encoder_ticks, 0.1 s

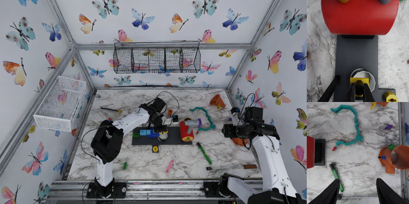R joints -14 61 60 -61 -6 -12, 246 -347 191, 47 0 -88, -1 -100 -1, 65. L joints -38 110 86 -45 24 46, 304 -14 107, 1 -51 -86, -100 -2 0, 13. Camera -114 60 881, 63 0 -77, -1 -100 0
1884,2744,2726,1357,1975,1906,65,1618,3304,3027,1534,2320,2572,13

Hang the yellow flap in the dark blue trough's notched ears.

1884,2744,2726,1357,1975,1906,64,1616,3291,3012,1538,2323,2575,0
